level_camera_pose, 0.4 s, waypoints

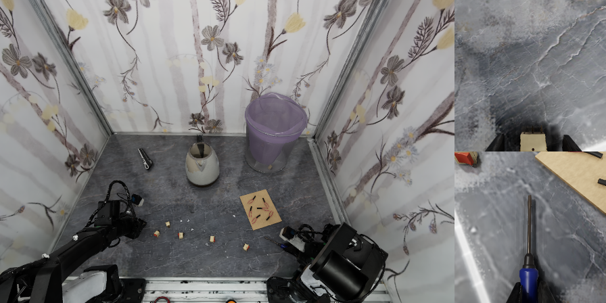R 248 850 255, -58 76 29, 46 1 89, 14. L -337 844 349, 18 83 53, 94 0 -33, 44. Camera 864, 2 76 65, 100 -2 0
R562713314442576529546501589014 L416711337518583553594500467044

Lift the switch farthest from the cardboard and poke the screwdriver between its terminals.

R562713314442576529546501589000 L416711337518583553595500468000
